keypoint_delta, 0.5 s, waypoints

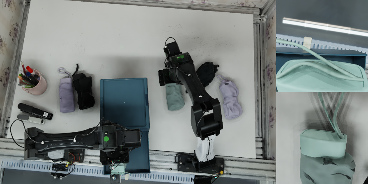R 157 1379 415, 0 100 -1, 99 0 11, 86. L -75 1243 61, 8 92 -39, -99 5 -9, 47. Camera 1455, 0 97 26, 100 0 0

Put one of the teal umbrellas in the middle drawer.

R500500500496500499505500500 L500555524528497504439504494
